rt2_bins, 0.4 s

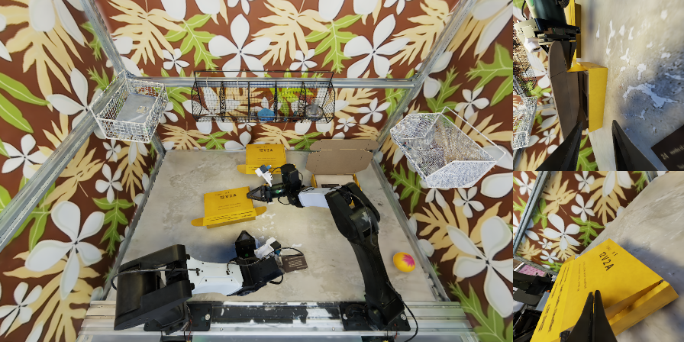R 401 89 90, -11 98 -16, 69 -4 -72, 0. L 234 105 70, 90 14 -42, -41 -13 -90, 41. Camera -50 64 802, 63 0 -77, 0 -100 0

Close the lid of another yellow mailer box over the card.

0 125 127 117 114 127 122 255 129 127 121 136 119 128 139
